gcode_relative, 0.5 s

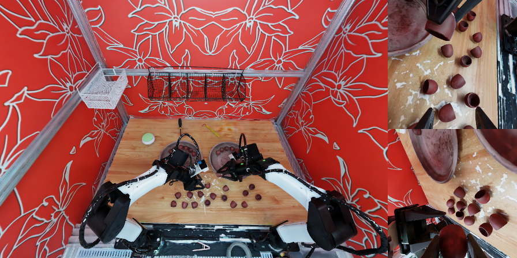R 260 -76 135, 8 80 -60, -30 -56 -78, 28. L 218 24 112, -5 -76 -65, -93 -20 31, 47. Camera -92 60 861, 66 0 -75, 1 -100 1

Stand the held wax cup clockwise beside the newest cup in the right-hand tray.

T1 G91 G1 X31.7 Y-50.0 Z-5.0 A-9.7 B0.9 C-3.3 S23.5
T2 G91 G1 X-21.6 Y36.9 Z1.8 A2.7 B1.0 C12.4 S46.6
